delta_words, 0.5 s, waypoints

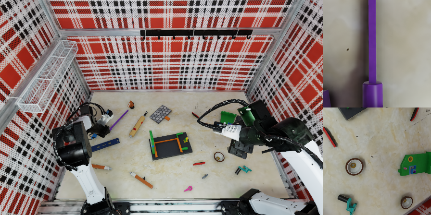R 277 582 330, -12 88 45, 32 -40 86, 90. L -322 859 528, 23 89 38, 87 -1 -49, 16. Camera 886, 0 77 64, 100 0 0

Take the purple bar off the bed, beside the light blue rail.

R right 0 open 1 L down 6 away 2 tipaway 1 ccw 1 tipleft 1 close 16
